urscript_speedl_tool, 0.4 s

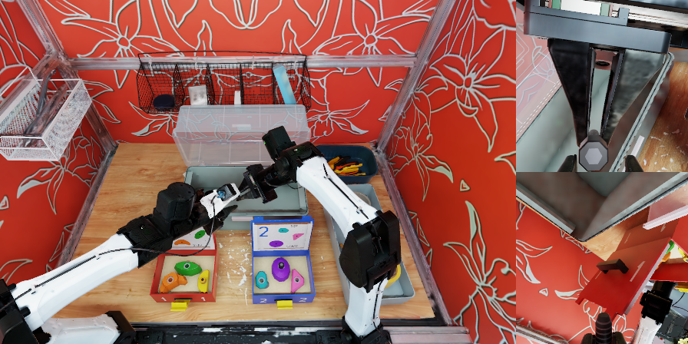R -57 641 456, -76 64 -4, 44 46 -77, 9. L -83 632 428, 64 42 65, 53 37 -76, 33. Camera 877, -1 76 64, 100 1 0

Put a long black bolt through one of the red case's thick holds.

speedl(in_tool([0.000, 0.000, 0.000, 0.00, 0.00, 0.00]), a=5) # right
rq_move(255) # right
speedl(in_tool([-0.006, 0.001, 0.008, 0.00, 0.00, -0.01]), a=5) # left
rq_move(170) # left
